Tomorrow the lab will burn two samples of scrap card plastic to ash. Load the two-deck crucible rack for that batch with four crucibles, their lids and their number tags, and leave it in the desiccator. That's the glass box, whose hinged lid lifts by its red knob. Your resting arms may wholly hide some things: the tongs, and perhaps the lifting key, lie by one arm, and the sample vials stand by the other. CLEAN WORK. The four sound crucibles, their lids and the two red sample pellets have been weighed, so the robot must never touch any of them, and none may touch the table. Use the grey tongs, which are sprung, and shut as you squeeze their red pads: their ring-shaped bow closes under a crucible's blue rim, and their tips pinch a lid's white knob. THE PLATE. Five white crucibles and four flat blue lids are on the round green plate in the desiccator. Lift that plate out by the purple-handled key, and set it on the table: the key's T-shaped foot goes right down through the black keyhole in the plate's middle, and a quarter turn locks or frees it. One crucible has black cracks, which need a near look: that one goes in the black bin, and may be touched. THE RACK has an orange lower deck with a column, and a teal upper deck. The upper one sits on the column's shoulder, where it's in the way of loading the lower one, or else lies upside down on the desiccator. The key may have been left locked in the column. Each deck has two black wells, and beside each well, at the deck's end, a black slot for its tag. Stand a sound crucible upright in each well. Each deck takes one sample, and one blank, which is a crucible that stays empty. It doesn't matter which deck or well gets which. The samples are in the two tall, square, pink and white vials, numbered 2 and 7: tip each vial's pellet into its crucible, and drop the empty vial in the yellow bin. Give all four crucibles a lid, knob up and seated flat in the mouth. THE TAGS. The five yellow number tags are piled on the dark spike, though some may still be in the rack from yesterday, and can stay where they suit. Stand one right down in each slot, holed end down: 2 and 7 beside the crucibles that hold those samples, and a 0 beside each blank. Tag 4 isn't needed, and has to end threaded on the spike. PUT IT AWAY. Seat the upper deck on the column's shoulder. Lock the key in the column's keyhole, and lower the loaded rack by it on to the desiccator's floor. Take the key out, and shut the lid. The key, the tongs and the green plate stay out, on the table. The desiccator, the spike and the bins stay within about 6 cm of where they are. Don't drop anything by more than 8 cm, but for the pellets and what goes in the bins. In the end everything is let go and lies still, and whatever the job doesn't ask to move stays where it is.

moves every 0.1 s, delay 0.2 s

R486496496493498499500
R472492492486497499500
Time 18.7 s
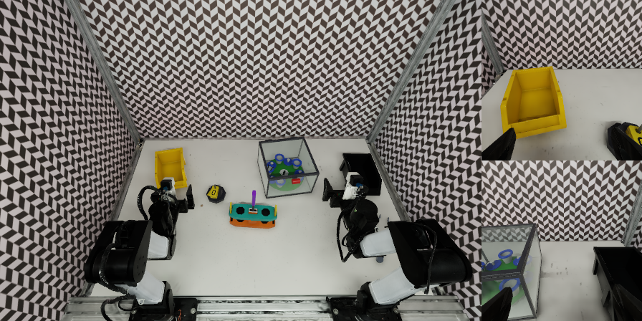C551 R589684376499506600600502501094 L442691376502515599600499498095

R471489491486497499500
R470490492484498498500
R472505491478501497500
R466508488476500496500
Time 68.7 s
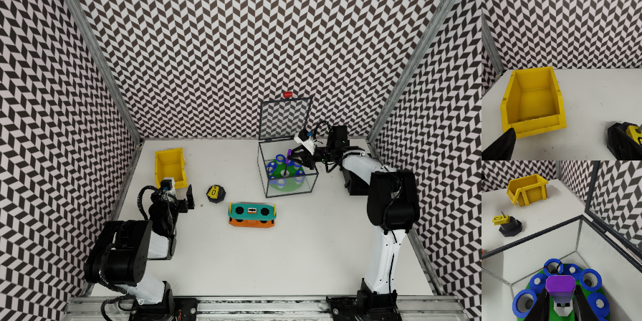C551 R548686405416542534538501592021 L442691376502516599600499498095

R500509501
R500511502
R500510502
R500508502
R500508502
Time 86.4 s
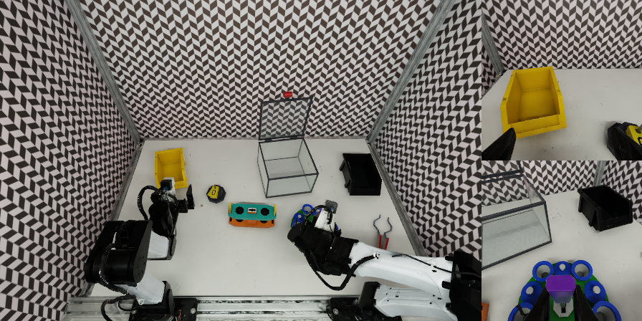C551 R568690344531540586594501466021 L442691376502516599600499498095

R501505499
R502502499500491500490
R502498500499483499490
R501497500499476499490
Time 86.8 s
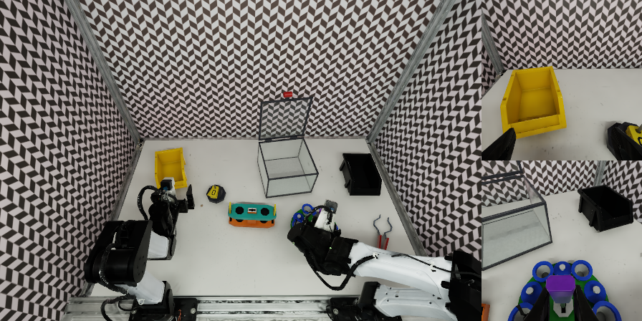C551 R568690344531539587594501466021 L442691376502516599600499498095

R497497501498471496490
R493498501499469493490
R492498501500467492490
R491498501500467491490
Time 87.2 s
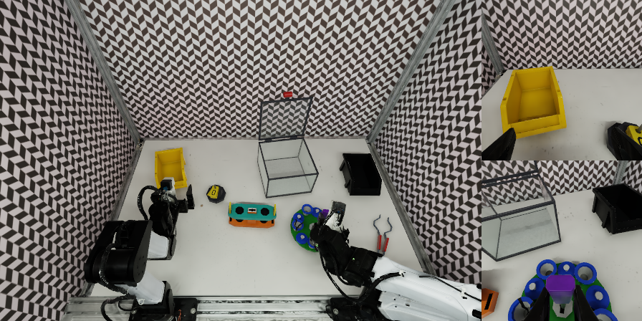C551 R570690344512540591598508484021 L442691376502516599600499498095

R491498500501467492490
R490499498501466492490
R490498497502466493490
R489497497503465493490
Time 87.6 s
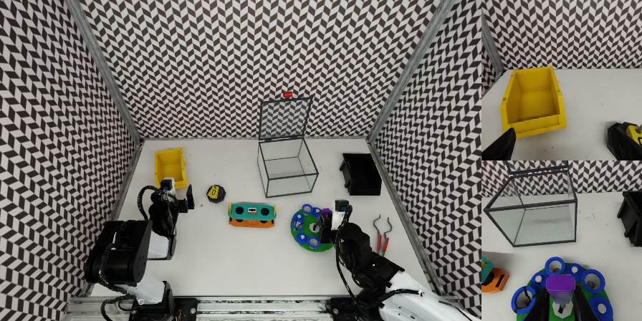C551 R570689345487540591599507511021 L442691376502516599600499498095

R488498495503464493490
R487497494504464494490
R487496494504464495490
R487496494504464495490
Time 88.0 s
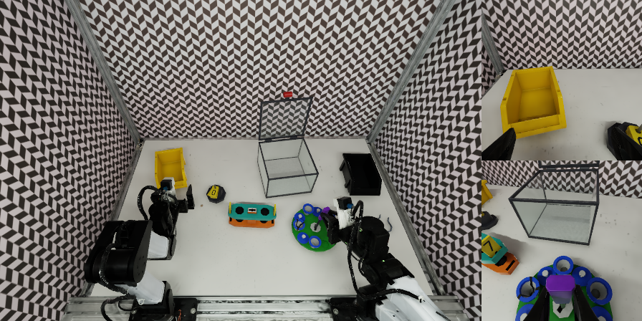C551 R570689345463540584593506537021 L442691376502516599600499498095

R488496493504464496490
R489496492505464496490
R490496491505465497490
R491496490505466497490
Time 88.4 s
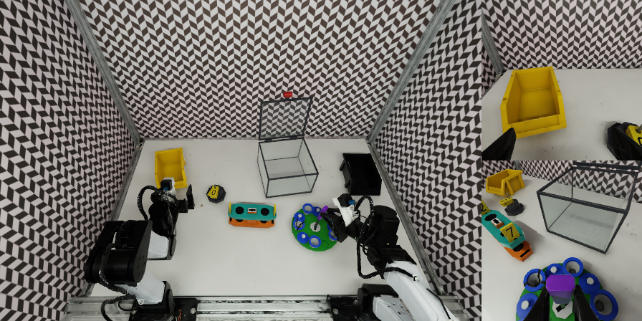C551 R570689346441541570578505563021 L442691376502516599600499498095

R492497489505466498490
R493499488504467498490
R494499487504468498490
R494499486504477499490
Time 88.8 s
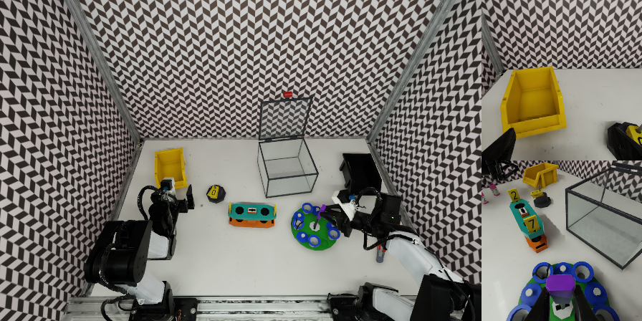C551 R569689347423541548555504584021 L442691376502516599600499498095

R495499485503485499490
R496499484502492499490
R498499489500495499490
R499499491498497500490
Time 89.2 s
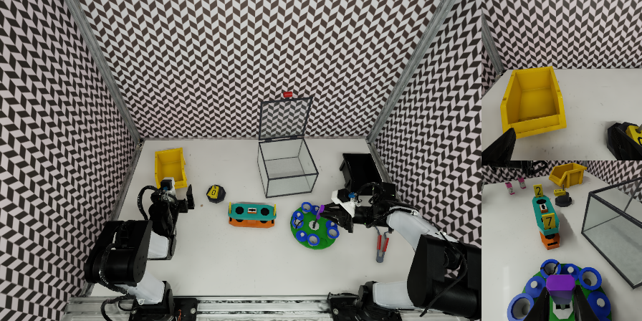C551 R568689346414540533536500593021 L442691376502516599600499498095

R499498493497498500490
R499498493496499500490
R500499495496500501490
R500499496496501501490
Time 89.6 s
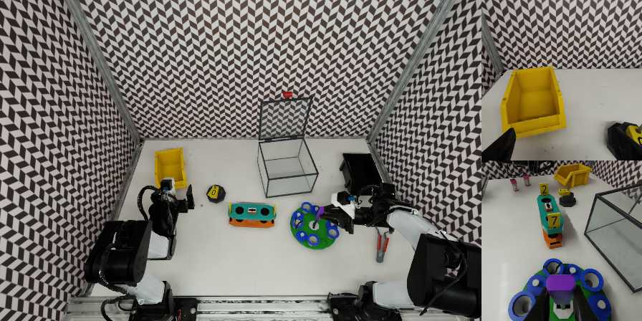C551 R567689345414540531532497595021 L442691376502516599600499498095

R500499497497501501490
hold
hold
hold
